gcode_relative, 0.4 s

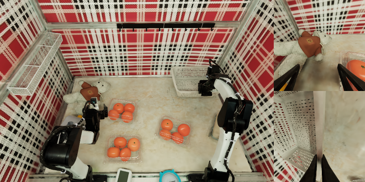R 512 -374 109, 39 3 -92, -92 0 -39, 12. L 399 307 110, 94 16 -29, 13 -99 -10, 94. Camera -120 55 890, 64 0 -77, -1 -100 0

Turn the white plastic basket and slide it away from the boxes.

T1 G91 G1 X-0.3 Y-0.1 Z-1.3 A-0.1 B0.0 C0.0 S45.5
